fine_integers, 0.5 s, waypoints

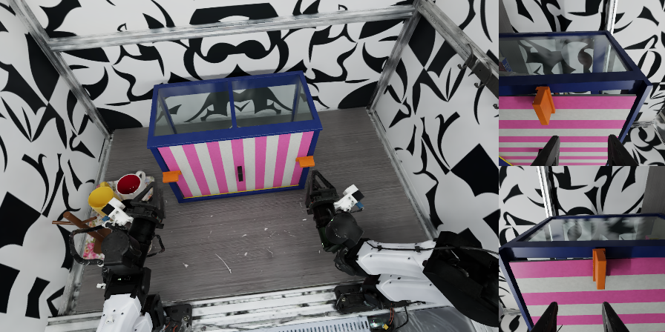R 291 -176 220, 100 4 8, 8 3 -100, 40. L 289 260 247, 97 -24 7, -7 0 100, 40. Camera -93 30 889, 56 -4 -83, -10 -99 -3
29108,-17643,21965,-11502,11367,-11991,4012,28858,25971,24689,12725,9750,10613,3983

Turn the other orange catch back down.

26139,-17829,24443,-11725,11523,-12237,4006,28858,25971,24678,12743,9767,10597,3994
